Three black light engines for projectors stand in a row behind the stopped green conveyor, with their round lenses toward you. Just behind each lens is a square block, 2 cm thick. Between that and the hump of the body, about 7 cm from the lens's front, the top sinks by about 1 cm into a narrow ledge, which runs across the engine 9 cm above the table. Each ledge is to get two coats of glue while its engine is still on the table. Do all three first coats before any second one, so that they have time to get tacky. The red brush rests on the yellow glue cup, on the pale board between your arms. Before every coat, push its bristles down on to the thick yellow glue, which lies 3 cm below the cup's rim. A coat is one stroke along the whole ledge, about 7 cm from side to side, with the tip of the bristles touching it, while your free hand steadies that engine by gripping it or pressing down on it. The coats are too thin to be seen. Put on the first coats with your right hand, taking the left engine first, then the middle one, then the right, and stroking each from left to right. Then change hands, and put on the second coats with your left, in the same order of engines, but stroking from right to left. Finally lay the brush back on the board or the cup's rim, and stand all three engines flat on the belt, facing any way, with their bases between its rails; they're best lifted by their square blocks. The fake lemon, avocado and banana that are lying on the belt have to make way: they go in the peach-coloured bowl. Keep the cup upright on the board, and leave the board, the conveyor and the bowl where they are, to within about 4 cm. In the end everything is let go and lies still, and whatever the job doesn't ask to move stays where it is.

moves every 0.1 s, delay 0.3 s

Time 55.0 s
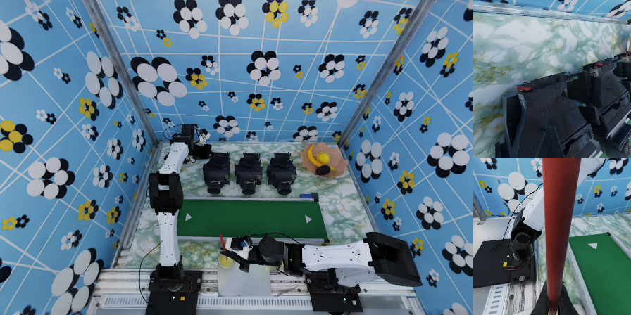C551 R486686298405527517518500598008 L471700417559573534580447472000

hold
hold
hold
R500503500
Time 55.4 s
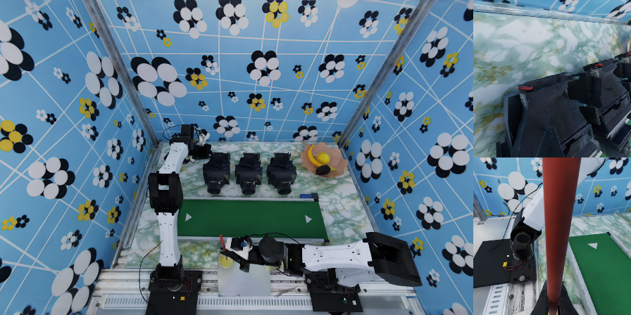C551 R486686298405527517518500598008 L471700417559573534580447473000

R499506500500500498492
R498508500
R497510500500500497492
R497511501500500497492
R497509501
R497508501500500497492
R497508501
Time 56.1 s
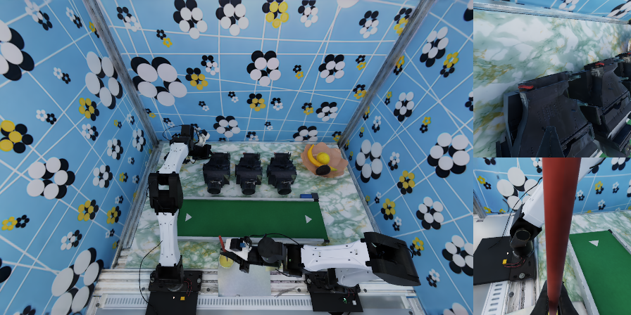C551 R485689298406529517518500598008 L471700417559573534580447473000

R497508502500500498492
R496509502500500497492
R496508502
R496507502500500498492
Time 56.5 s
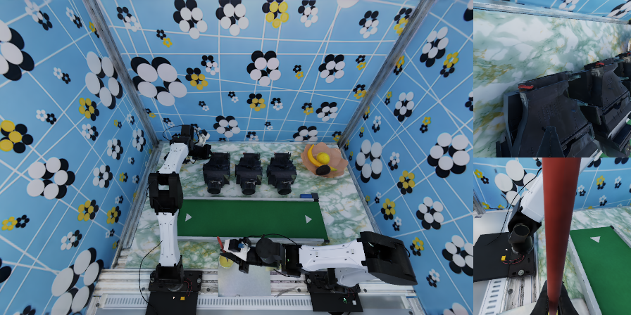C551 R485692298407532517518500598008 L471700417559573534580447473000

R495506502500500498492
R495506502
R495505502500500498492
R494504502
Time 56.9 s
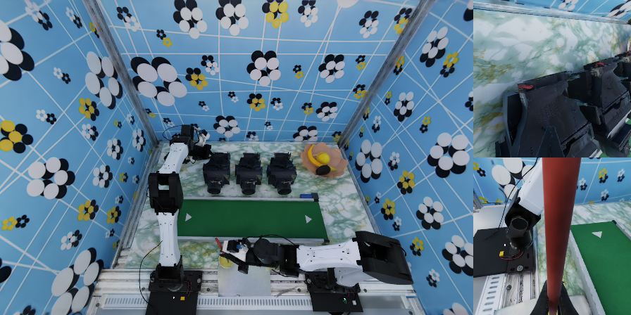C551 R485695298408535517518500598008 L471700417560573534580447473000

R494503502500500499492
R493504502
R493503502500500499492
R493502502500500499492
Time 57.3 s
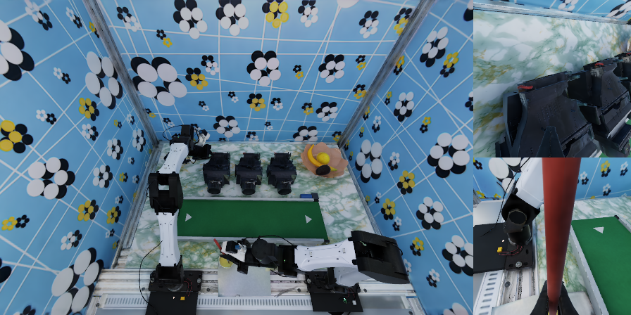C551 R485699298409538516518500598008 L471700417560573534580447473000

R492501502
R493504502500500498492
R495507502
R496509502500500497492
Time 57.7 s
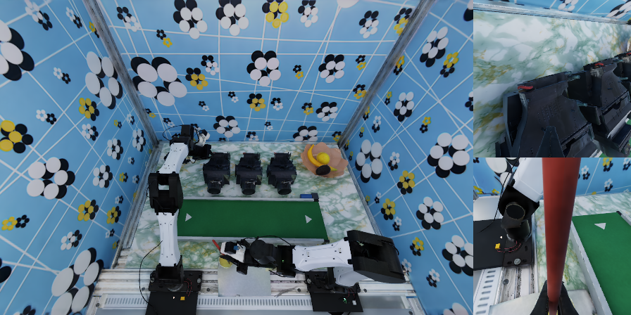C551 R484701298410539516518500598008 L471700417560573534580447473000

R498512501500500496492
R499515501499500495492
R500500500500500500492
hold
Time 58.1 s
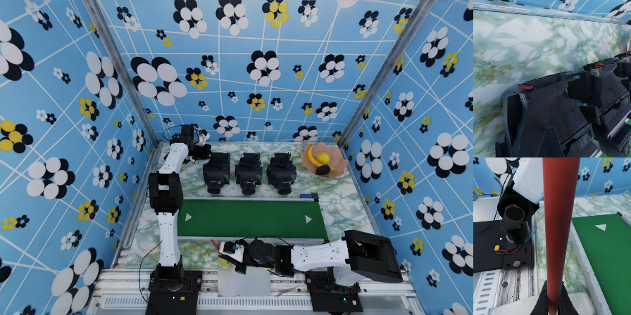C551 R483701298409539516518500598008 L471700417560573534580447473000

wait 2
R502493500
R504485500
R506470499
R506456499
R502443502
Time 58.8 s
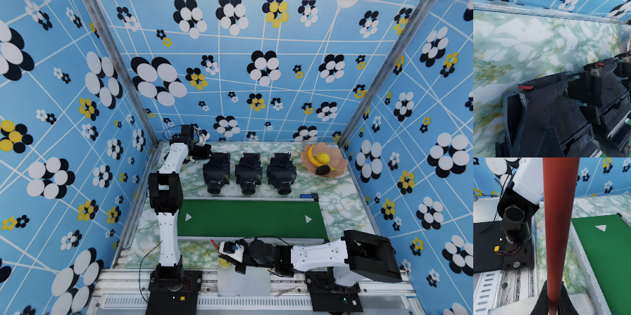C551 R484700298409539516518500598008 L471700417560573534580447473000

R500437504500501500492
R497448526499509501492
R495460548498516501492
R493473570497524503492 L500506500499500502500
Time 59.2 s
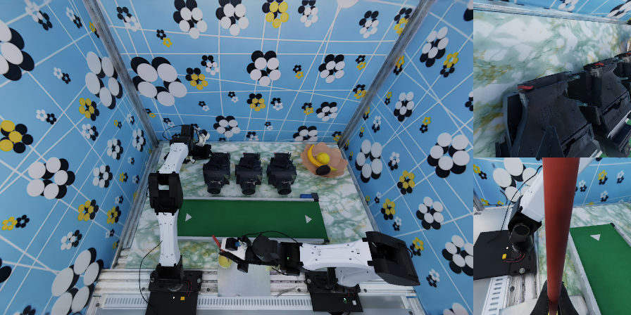C551 R484683298408535516518500598008 L471700417560573534580447473000

R490478584497529505492 L499512500498500503500
R488480586497530507492 L499519500497500505500
R486475587498530509492 L498526500496500506500
R486469589499531512492 L498529500496500506500
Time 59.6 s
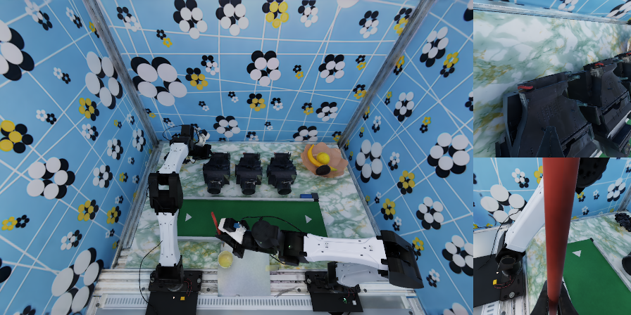C551 R481671315411531533536503593008 L471700417560573534580447473000

R487466591500532514492 L499528500497500506500
R489472591500532515492 L500525498497500505500
R491479592500532515492 L500522497497500504500
R492486593500532514493 L500521495496500504500
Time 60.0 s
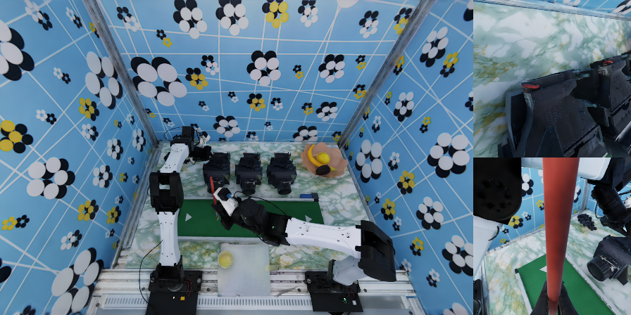C551 R476667341423527558561509579008 L471705416558575532581448474000

R494489593500533514493 L500524490493500504500
R496493588500531514492 L500524489492500504500
R498498582500530513492 L499523488492500504500
R503513560499523509492 L499524488492500504500
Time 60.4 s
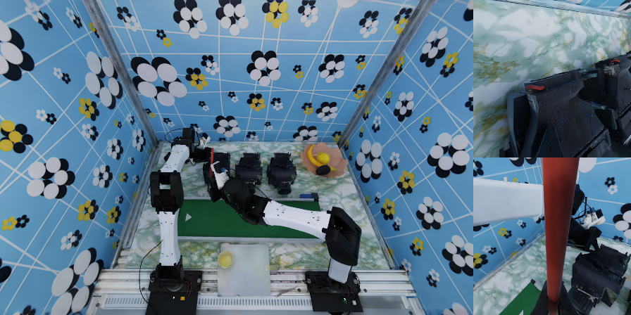C551 R470665369441519579581517556008 L471706417558574533581448473000

R506527541498517505492 L499523488492500504500
R509536521498510502493 L499523488491500505500
R507533514500507502493 L499523488491500505500
R505525509501504502493 L499523488491500505500
